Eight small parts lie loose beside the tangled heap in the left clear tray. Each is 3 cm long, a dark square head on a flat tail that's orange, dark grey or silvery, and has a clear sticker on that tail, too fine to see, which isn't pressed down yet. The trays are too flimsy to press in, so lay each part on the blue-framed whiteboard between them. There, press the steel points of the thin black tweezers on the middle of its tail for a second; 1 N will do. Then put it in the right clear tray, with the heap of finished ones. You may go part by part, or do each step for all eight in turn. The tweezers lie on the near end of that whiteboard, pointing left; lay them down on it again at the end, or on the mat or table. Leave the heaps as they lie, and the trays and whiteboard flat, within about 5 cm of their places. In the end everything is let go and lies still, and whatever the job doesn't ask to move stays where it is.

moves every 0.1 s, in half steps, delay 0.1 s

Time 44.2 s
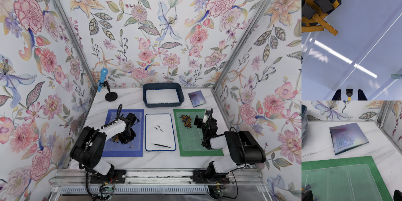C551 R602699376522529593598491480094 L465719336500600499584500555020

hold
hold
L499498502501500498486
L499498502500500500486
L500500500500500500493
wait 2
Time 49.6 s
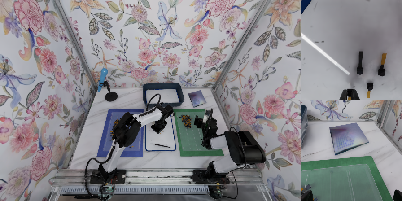C551 R602699376522529593598491480094 L518717354500600500569500572006

L503502497
hold
hold
hold
hold
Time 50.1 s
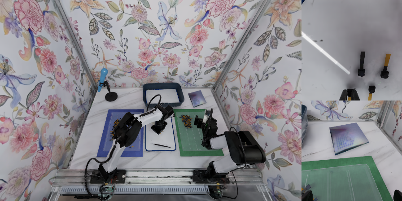C551 R602699376522529593598491480094 L519717353501600499569500572006

hold
L497488501499500502515
L498476499499500502515
L498462499499500502510
L499450502
L496452505502516501500
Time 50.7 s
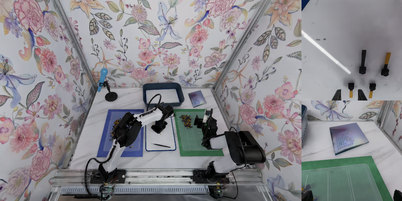C551 R602699376522529593598491480094 L519715353500600499569501572020

L490458504502532501500
L481464503502546501500
L477462503503554499500
L471458503503560497500
L460456503503560497500
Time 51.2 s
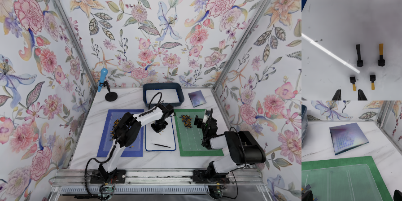C551 R602699376522529593598491480094 L517713352499600497584503555020

L448456504503560497500
L443460507504560495500
L439466505504562495500
L439470507505562493500
L443470511508564492500
